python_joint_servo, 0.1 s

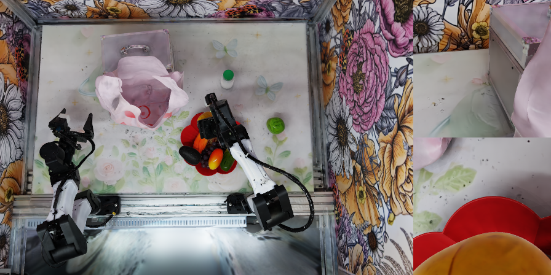R joints 23 82 56 -37 -12 11, 295 -134 128, 33 38 -87, 31 -91 -28, 70. L joints 18 59 11 36 29 6, 321 328 172, 97 -18 -17, -18 -98 0, 94. Camera 36 -125 1410, 16 0 -99, -1 -100 0
right.servo_j([0.409, 1.423, 0.976, -0.651, -0.210, 0.197])
right.gripper.move(0.070)
left.servo_j([0.318, 1.030, 0.200, 0.636, 0.509, 0.100])
left.gripper.move(0.094)

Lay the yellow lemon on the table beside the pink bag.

right.servo_j([0.374, 1.359, 0.969, -0.690, -0.390, 0.205])
right.gripper.move(0.029)
left.servo_j([0.358, 0.852, 0.191, 0.380, 0.736, 0.194])
